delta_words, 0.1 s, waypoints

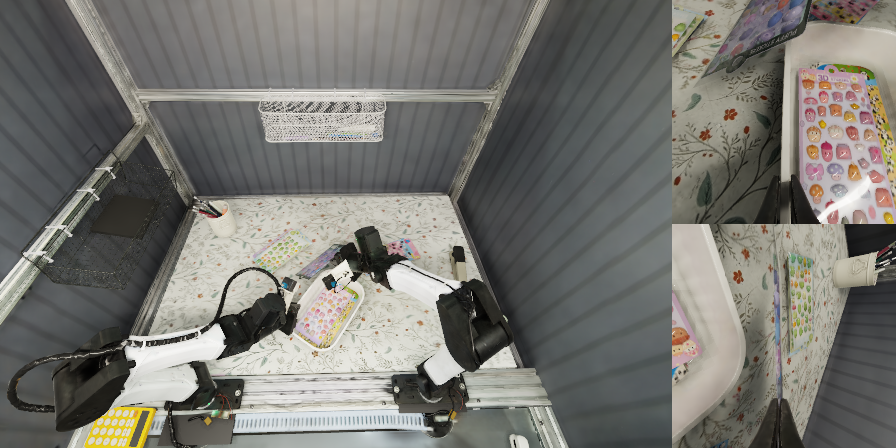R -8 751 466, -68 60 42, -41 -78 47, 3. L -123 811 339, 45 65 62, 85 -10 -51, 6. Camera 876, 0 77 64, 100 0 0

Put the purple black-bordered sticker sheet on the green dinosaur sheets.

R left 25 up 9 away 18 cw 2 tipleft 1 close 3 L near 1 tipaway 0 close 6
